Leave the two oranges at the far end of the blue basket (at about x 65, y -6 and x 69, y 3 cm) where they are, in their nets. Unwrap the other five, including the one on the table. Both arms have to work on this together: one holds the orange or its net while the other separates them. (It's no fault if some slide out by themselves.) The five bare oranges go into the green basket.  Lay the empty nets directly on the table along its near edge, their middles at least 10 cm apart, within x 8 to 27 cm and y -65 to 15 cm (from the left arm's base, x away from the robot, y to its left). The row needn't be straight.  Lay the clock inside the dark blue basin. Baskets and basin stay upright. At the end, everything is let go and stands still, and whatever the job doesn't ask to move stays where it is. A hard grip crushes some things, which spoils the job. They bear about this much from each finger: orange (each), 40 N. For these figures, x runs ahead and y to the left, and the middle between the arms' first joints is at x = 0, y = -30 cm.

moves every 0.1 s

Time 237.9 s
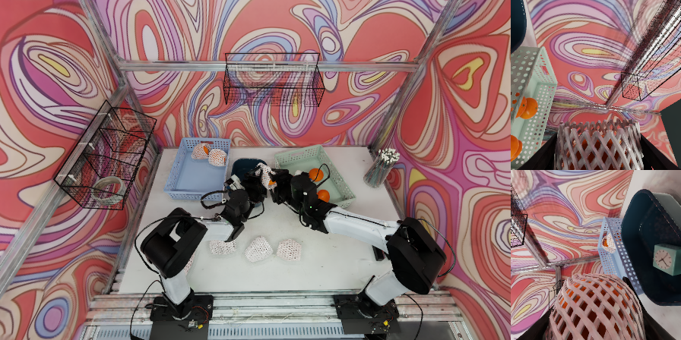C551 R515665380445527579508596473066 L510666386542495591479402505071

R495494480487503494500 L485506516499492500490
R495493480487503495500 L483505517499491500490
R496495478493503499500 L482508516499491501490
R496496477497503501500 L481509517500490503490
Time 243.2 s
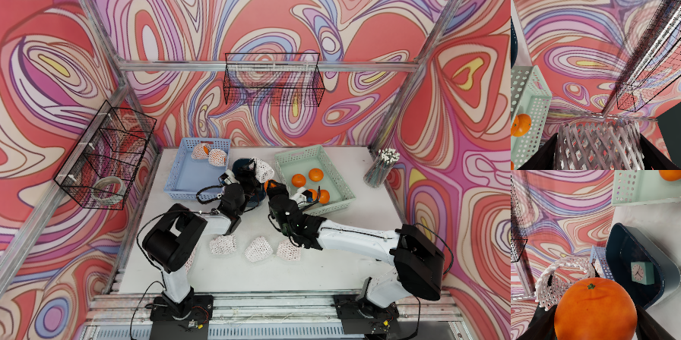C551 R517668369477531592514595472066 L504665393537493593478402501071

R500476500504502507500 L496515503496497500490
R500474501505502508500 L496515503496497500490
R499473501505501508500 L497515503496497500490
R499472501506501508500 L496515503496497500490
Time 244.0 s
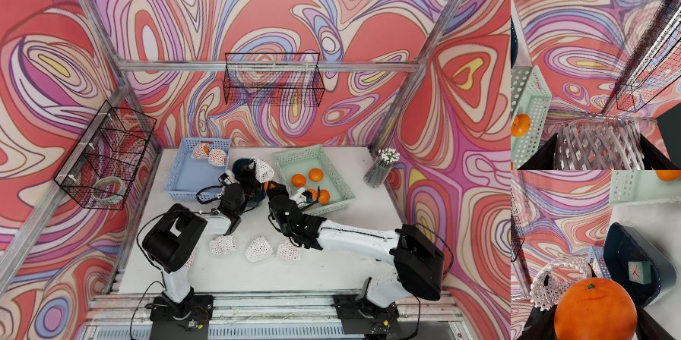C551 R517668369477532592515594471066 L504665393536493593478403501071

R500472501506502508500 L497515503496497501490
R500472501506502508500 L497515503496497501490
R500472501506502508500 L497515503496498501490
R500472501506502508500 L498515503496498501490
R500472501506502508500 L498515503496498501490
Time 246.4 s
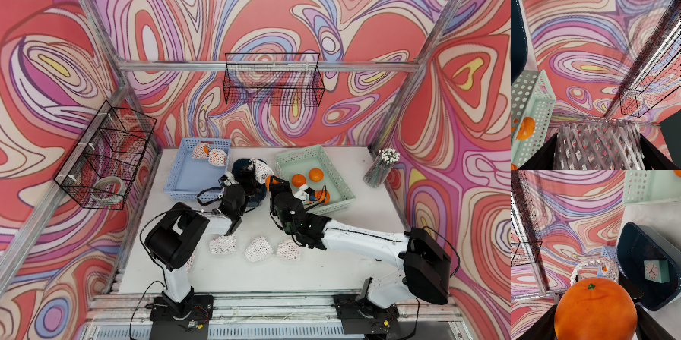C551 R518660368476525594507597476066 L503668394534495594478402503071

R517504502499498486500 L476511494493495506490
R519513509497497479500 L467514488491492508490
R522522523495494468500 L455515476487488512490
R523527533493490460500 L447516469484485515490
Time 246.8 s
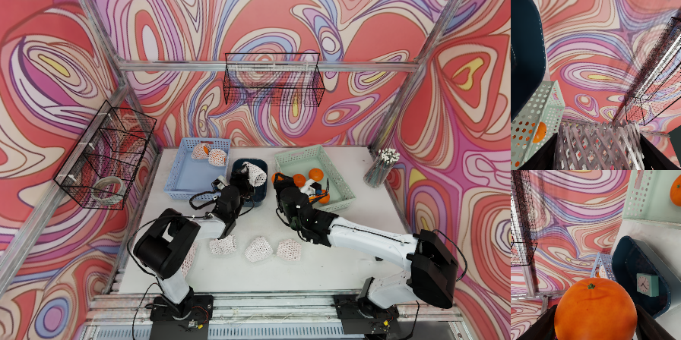C551 R525660373480530593523594475066 L494670389528504596483402509071

R523528541491486454500 L436523463479482518490
R521532545488482450500 L429530460475480520490
R521539546485477448500 L426540458471480521490
R522542546482474448500 L426548456468480521490
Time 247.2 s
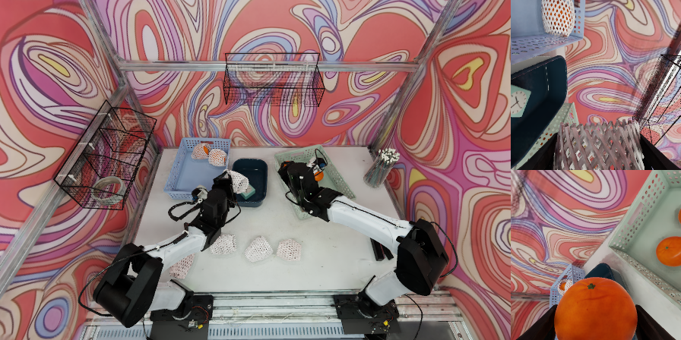C551 R535664390486544589562573473066 L475670379509522597492403522071

R524544546480471450500 L425553453465481520490
R524543545478469452500 L425555449462481518490
R522543541477467457500 L422555444460481516490
R522543537477467461500 L422552440459482514490
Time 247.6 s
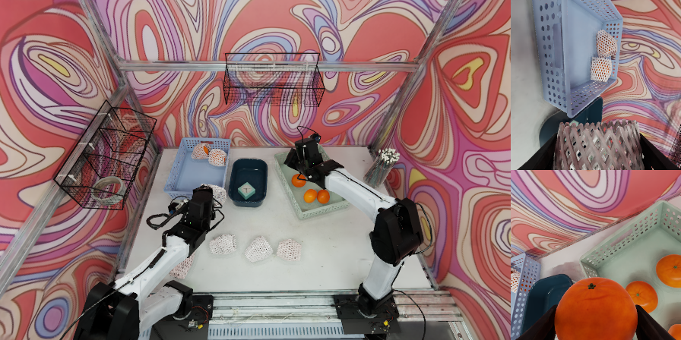C551 R544670409491562578591536482066 L453679367485548586498413549071

R519543530477468468500 L423545439460483511490
R518542526478470473500 L427539438461485508490
R515542520478471478500 L435537439462488504490
R514541515479473481500 L443535441463491501490
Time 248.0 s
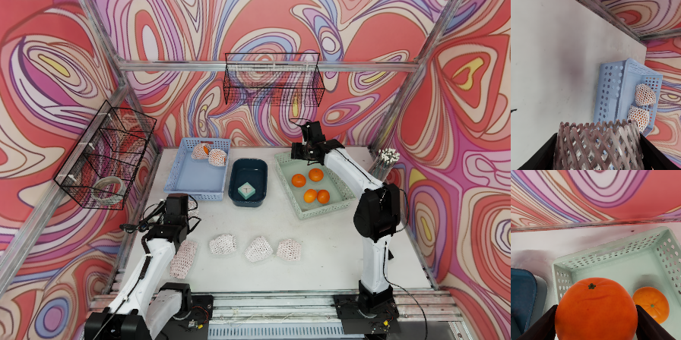C551 R551676422491575565599511502066 L427688352465571561488432572071

R512542510481475484500 L454532447465494498490
R511544506482477487500 L462530453466495496490
R511555505485483492500 L473530462473499495490
R511565506487489495500 L479529468480501496490
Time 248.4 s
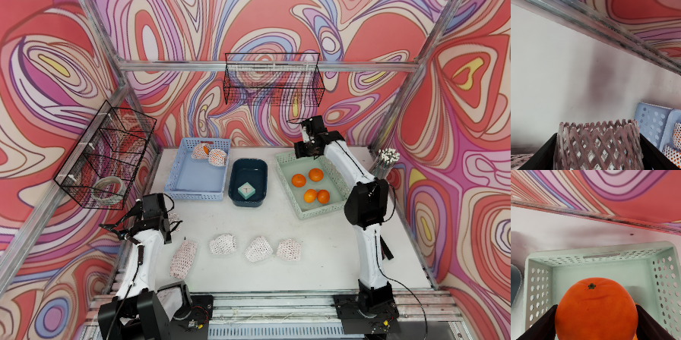C551 R555683429490582557598499518066 L412695342461585536478453585071

R509571503489493498500 L489531477488504497490
R505572502491495499500 L495537485491505498490
R502566502494496500500 L499541492493505498490
R500556504496497501500 L498538497495503498490
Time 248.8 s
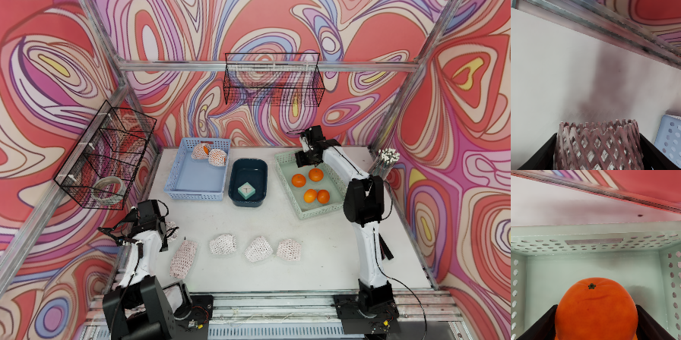C551 R558700429491586550598498522066 L409704338464588530479460589071

R499543505498498502500 L497527499498502499490
R499535504498498502500 L498520499
R500528501498499502500 L500512497
R499525499497499502500 L501509495
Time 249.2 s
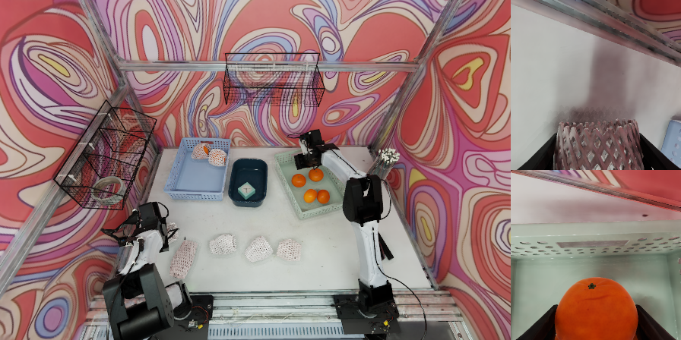C551 R558704431490585552598498522066 L408708340463587532480459589071

R499525497496499502500 L502509492497501499490
R500523496495499502500 L503509489496501499490
R500523495495499501500 L504510488495501498490
R500524494494499501500 L504510487495500498490
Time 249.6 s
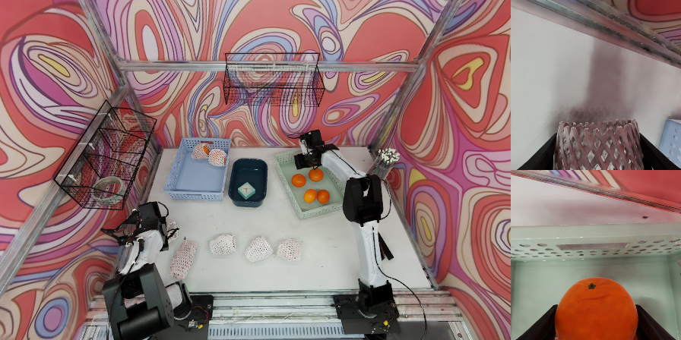C551 R558704431490584553598498522066 L407708341463587533481458588071

R500524494494499501500 L504510488495500498490
R500524494494499501500 L504510488495500498490
R500524495494499501500 L504510488495500498490
R500524495494499501500 L503510488495500498490
R500522495495499501500 L503510488495500498490
R500517495496499501500 L503509489495500498490
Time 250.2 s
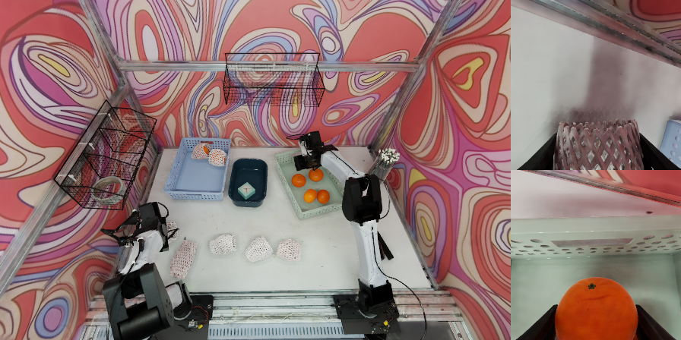C551 R558706431490585552597498522066 L407709341463587533480458589071

R500514495496499501500 L503508489496500498490
R500514495496499501500 L503508490496501498490
R500514496496499501500 L504508490496501498490
R500513496497499501500 L504507490496501499490
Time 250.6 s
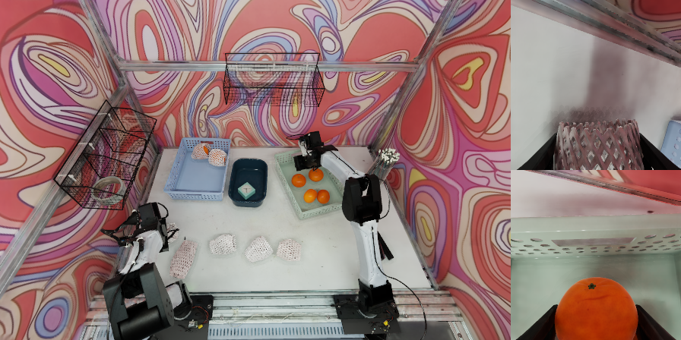C551 R558707431489585551597499522066 L407709340464587533480458589071

R500513496497499501500 L504507490496500499490
R500514496496499501500 L503506491496500499490
R500513496497499501500 L503506491496500499490
R500513496497499501500 L503506491496500499490
R500513496497499501500 L503506491496500499490
R500512496497499501500 L503506491496500499490
R500512496497499501500 L503506491496500499490
R500511496497499500500 L503506491496500499490
R500510497 L503506491496500499490
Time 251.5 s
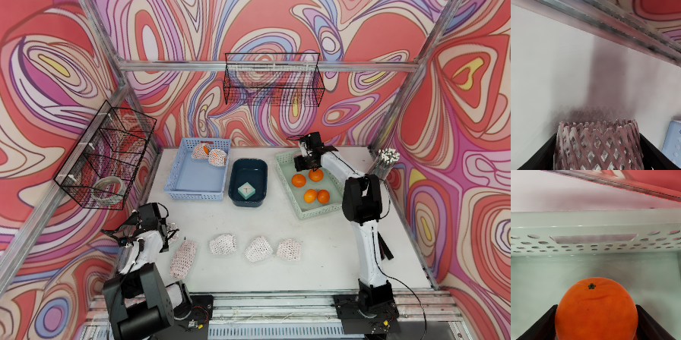C551 R558707430489585551597499523066 L408709340464587532480459589071

R500509497 L503506491496500499490
R500509497 L502505492497500499490
R500510497 L501502495
R500510497 L500500498
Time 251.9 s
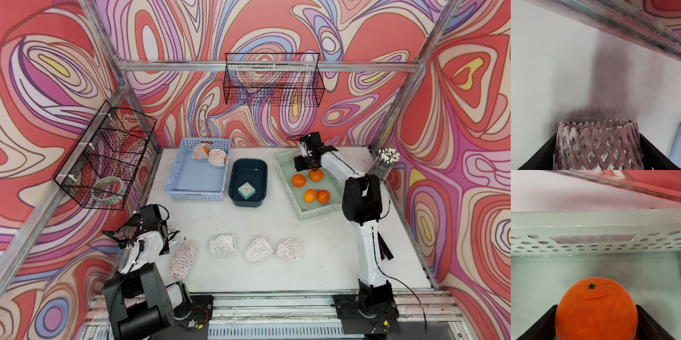C551 R558707430489585551597499523066 L408711338465589530480462590071

R500510497
R500509497
R500509497
R500509497
R500509497
R500509497
R500509497
R500509497
R500509498
R500508498
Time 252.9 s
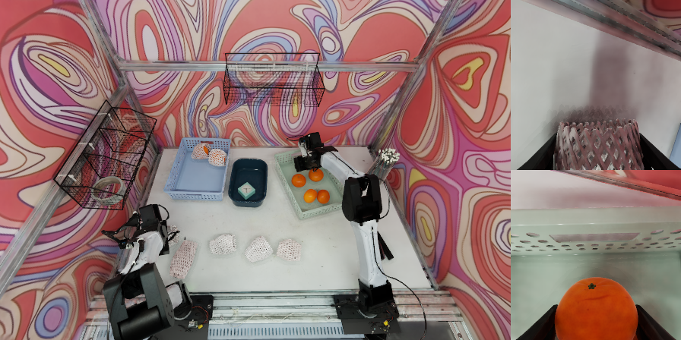C551 R558708430489586550597499523066 L408711338465589530480462590071

R501507498
R501505498
R500505498
R500505498
R500505498
R500505498498500500516 L500500500500500500516
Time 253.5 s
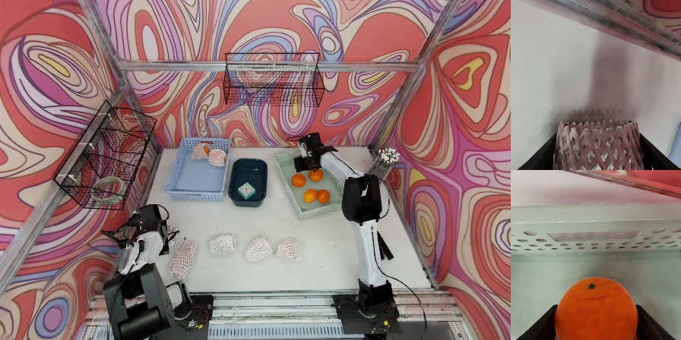C551 R558709430489586550597499523068 L408711338465589530480462590073

R500505498498500500516 L500500500500500500516
R500504498498500500511 L500500500500500500512
R500504498
R500504498
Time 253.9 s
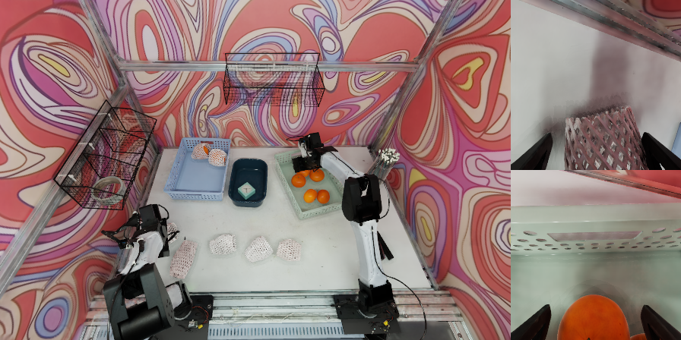C551 R558709430489586550597499523081 L408711338465589530480462590086

R500504498
R500504498
R500504498
R501498497 L502496499
